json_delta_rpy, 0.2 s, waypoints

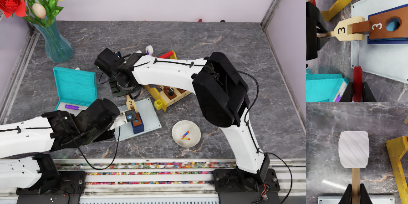R 326 91 60, 42 14 -89, 32 -95 1, 9. L 196 139 73, 62 -16 -77, -78 -26 -57, 13. Camera -120 2 709, 51 -2 -86, -1 -100 1

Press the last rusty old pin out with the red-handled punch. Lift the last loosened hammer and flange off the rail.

{"right": {"grip": 0.00}, "left": {"position": {"x": 4.3, "y": -11.4, "z": 6.4}, "rotation": {"roll": -2.4, "pitch": -1.8, "yaw": -0.4}, "grip": 0.00}}
